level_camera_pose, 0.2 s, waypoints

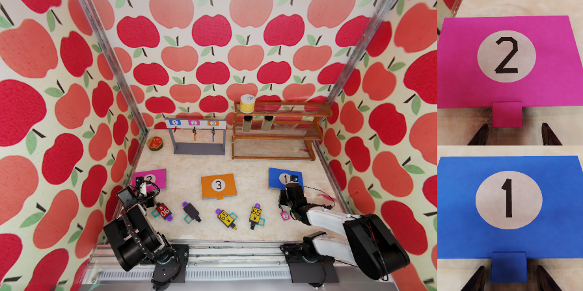R 353 871 401, 13 71 69, 98 0 -18, 52. L -360 861 388, -8 72 69, 99 -3 14, 52. Camera 889, 0 77 64, 100 0 0
R588718350513571569598500482052 L410715347492572569599497514052

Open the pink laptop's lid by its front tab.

L409715350489571570599499516051
